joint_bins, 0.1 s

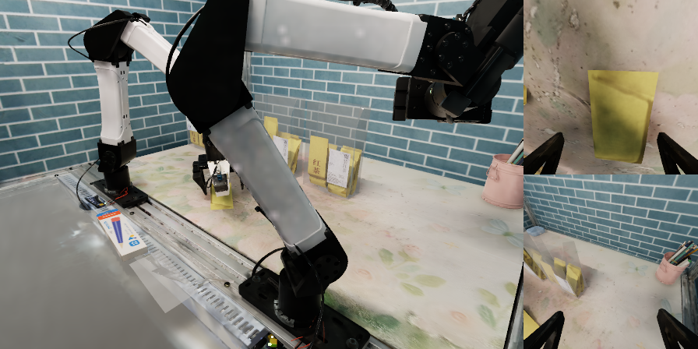R joints -35 59 52 -26 -57 -31, 303 -347 280, 85 42 -31, 45 -89 3, 90. L joints -57 97 58 -48 -9 71, 176 72 34, 16 5 -99, -77 63 -10, 92. Camera -292 -502 377, 67 63 -39, 68 -73 0

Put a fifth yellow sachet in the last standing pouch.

126 128 128 127 126 127 249 128 131 129 128 128 128 255
